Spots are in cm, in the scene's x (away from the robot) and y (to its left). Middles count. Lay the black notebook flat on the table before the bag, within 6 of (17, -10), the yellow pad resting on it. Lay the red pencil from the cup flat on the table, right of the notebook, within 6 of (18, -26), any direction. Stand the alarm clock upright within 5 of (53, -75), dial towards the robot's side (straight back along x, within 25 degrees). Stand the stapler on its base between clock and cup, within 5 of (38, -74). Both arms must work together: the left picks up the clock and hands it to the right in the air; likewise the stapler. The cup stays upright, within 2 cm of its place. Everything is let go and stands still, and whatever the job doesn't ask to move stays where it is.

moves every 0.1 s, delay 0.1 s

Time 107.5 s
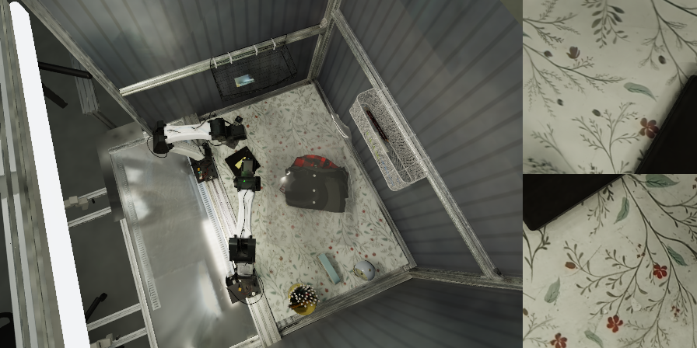C573 R485811334501596528600500497005 L461814391508593536584513448047

R496543511493499500496
R495545511494499500496
R495537509495499501496
R495542508495499501496
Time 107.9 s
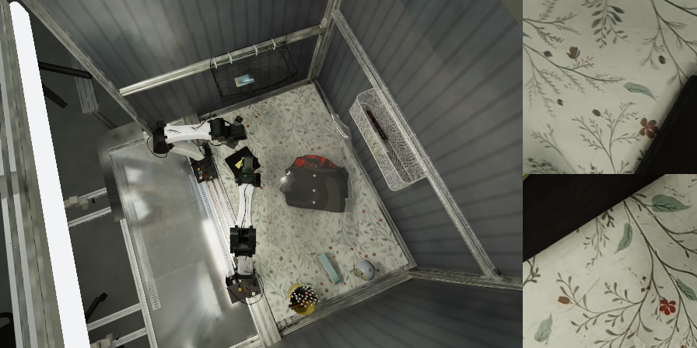C573 R485821340501596527600500497005 L461814391508593536584513448047

R496542506495499501496
R496545506495499500496
R496539502494499500496
R496537498494499500496
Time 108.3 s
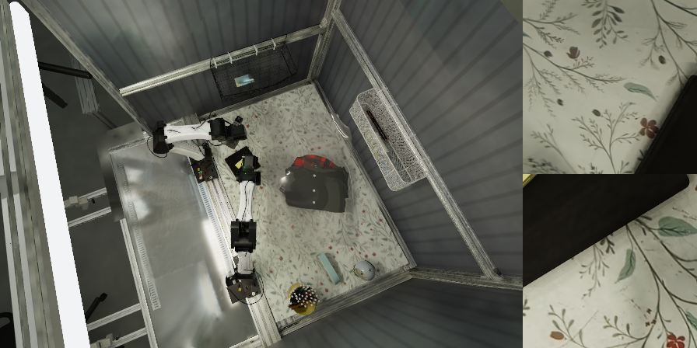C573 R485828344501596527600500497005 L461814391508593536584513448047

R495532494494499501496
R496532493493499501496
R496532492493499501496
R496531492492499501496
